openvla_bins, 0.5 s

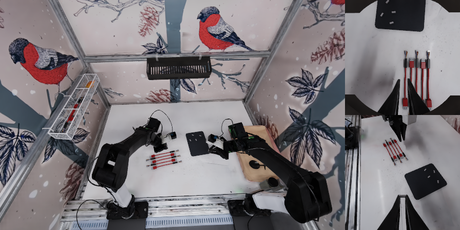R 211 196 805, -67 33 66, 24 -74 63, 12. L -43 194 894, 47 46 76, 25 75 -61, 16. Camera 891, -1 -64 -77

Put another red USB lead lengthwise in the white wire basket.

128 128 128 128 129 128 0 133 133 134 128 130 129 42
